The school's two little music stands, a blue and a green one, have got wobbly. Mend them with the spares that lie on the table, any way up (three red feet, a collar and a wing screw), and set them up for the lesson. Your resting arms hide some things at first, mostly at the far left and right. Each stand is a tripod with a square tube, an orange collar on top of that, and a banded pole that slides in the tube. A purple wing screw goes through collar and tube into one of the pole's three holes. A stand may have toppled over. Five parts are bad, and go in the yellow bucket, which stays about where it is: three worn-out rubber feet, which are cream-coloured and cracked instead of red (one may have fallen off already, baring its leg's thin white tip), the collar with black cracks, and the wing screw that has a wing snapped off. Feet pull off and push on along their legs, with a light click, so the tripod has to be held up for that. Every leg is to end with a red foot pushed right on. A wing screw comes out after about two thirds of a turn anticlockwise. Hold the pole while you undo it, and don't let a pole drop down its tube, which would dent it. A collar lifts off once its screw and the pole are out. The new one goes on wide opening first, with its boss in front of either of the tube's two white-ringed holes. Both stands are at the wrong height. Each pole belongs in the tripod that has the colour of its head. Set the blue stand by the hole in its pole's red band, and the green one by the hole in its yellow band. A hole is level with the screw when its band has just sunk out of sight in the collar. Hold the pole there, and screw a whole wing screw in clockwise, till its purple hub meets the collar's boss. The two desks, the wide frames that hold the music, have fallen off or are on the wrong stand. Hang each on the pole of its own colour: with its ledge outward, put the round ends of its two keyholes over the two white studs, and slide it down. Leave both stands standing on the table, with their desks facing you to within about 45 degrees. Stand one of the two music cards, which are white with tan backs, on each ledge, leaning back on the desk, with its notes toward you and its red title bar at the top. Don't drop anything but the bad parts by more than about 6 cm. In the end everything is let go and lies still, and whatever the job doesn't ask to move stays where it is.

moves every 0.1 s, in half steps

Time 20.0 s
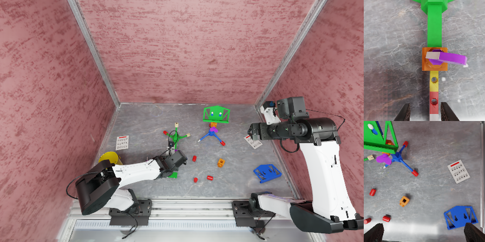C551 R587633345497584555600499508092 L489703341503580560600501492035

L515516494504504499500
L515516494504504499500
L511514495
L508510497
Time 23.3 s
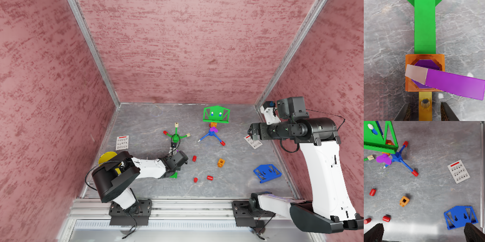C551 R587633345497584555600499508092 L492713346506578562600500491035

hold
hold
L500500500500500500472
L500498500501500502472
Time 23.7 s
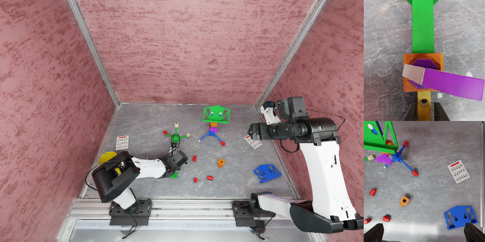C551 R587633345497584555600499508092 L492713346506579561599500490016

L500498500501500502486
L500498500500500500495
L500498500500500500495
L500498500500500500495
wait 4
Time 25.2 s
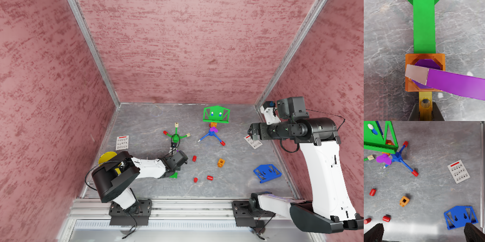C551 R587633345497584555600499508092 L492713346506579561599501490012

L495452496
L497440500
L507430507
L515422514508498494490
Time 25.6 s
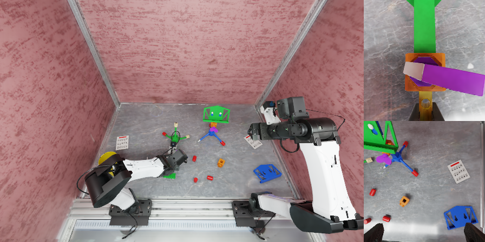C551 R587633345497584555600499508092 L490709343503583556599504489012

L517432520511498492490
L518440526516496488490
L522446531519496489490
L524448534521496488490
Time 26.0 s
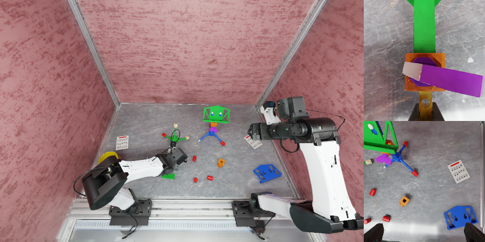C551 R587633345497584555600499508092 L489707341502584554599505488012

L524448534521496488490
L524448534521496488490
L524450534521496488490
L521454534521496488490
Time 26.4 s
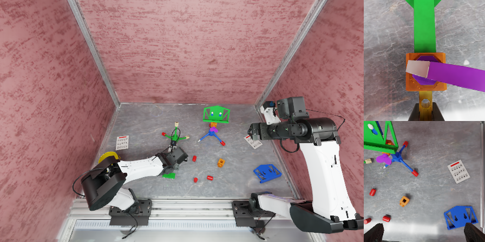C551 R587633345497584555600499508092 L490705342503584555599504488012

L516462530517494490490
L511470526516494491490
L510476525515496494490
L507482520514496495490
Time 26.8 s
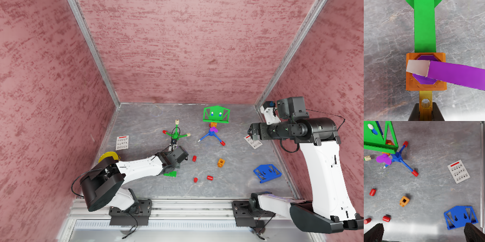C551 R587633345497584555600499508092 L491703344505581558599502489012

L505486514509496496490
L501492509506498498490
L500496503
hold
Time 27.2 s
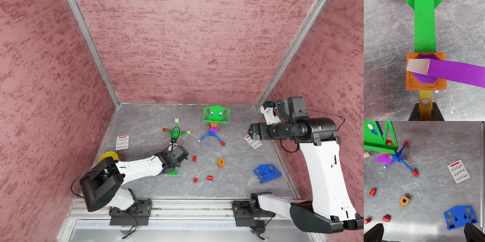C551 R587633345497584555600499508092 L492701346505579561599501490012

hold
hold
L499504498
hold
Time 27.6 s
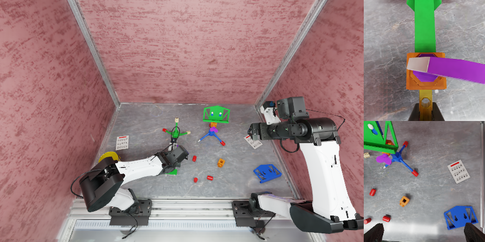C551 R587633345497584555600499508092 L492701346505579561599501490012

hold
L500504497
L500504497
hold
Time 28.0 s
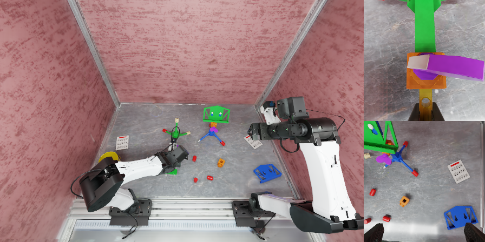C551 R587633345497584555600499508092 L492701346505579561599501490012

hold
hold
hold
hold
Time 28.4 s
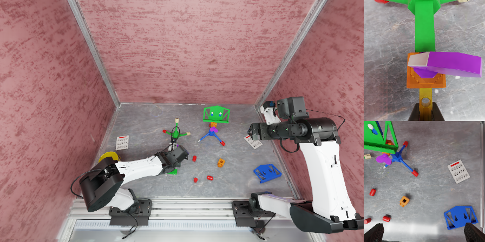C551 R587633345497584555600499508092 L492701346505579561599501490012

hold
hold
hold
hold
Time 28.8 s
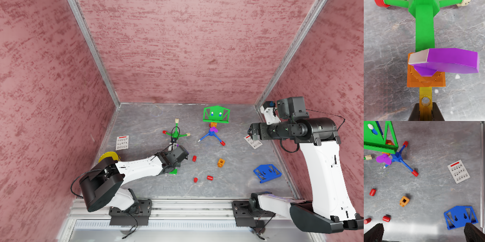C551 R587633345497584555600499508092 L492701346505579561599501490012

hold
hold
hold
hold
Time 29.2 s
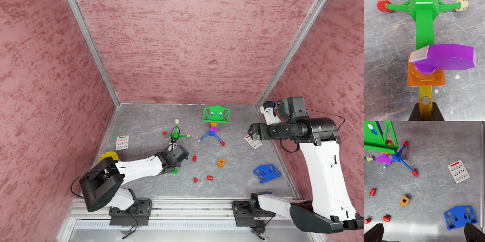C551 R587633345497584555600499508092 L492701346505579561599501490012

hold
hold
hold
L498504497
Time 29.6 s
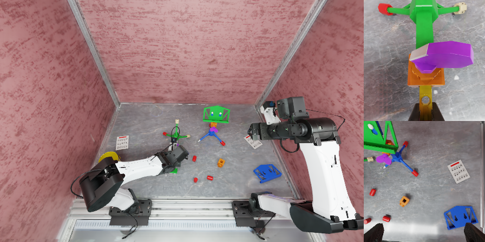C551 R587633345497584555600499508092 L492701346506578562599500490012

L496504498
L496504498
L497478495492488496490
L498450494485476489490
L502424496480466482490
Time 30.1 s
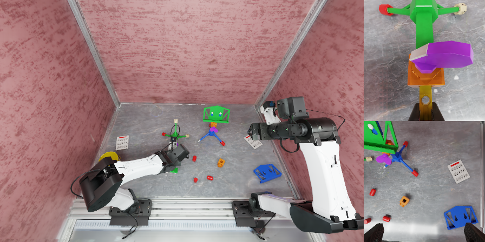C551 R587633345497584555600499508092 L492698346504580560600499495012

L508406497481460477490
L510400497482460471490
L507404495480458472490
L503412493478458472490
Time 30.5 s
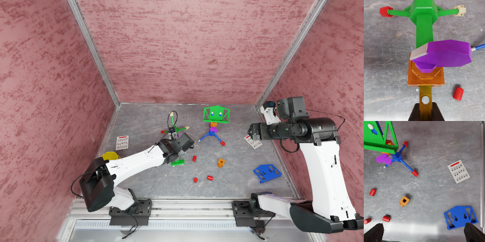C551 R587633345497584555600499508092 L497680349506581558597482514012

L503418493475458471490
L501434494469462470490
L498450494466466470490
L491466491463472468490
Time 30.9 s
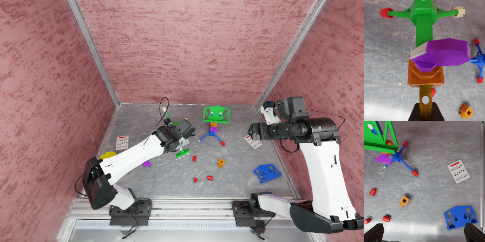C551 R587633345497584555600499508092 L499666352511583554587465535012

L489474488460478467490
L486480488457482464490
L488482489458486461490
L490484490460490460490
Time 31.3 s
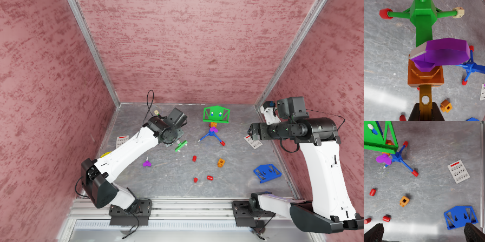C551 R587633345497584555600499508092 L495662354519587545573457553012

L494484487460492457490
L498478487462494456490
L502474486462494453490
L505470487463496451490
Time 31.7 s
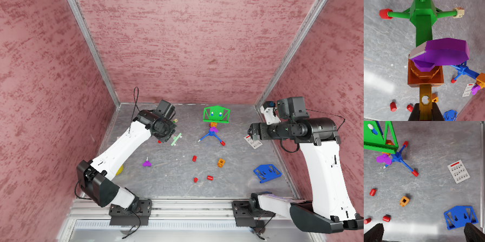C551 R587633345497584555600499508092 L490659357529588536558453567012

L508468487461496449490
L510468486460498447490
L512468486461498444490
L516464484462498443490
